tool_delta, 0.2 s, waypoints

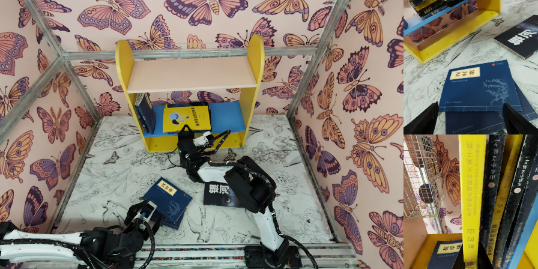R -78 673 595, -7 2 100, 0 100 -2, 12. L -197 769 270, 39 39 83, 81 29 -51, 79. Camera 882, -1 77 64, 100 1 0

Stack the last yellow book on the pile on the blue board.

R506502503501501500529 L489501491505490482501
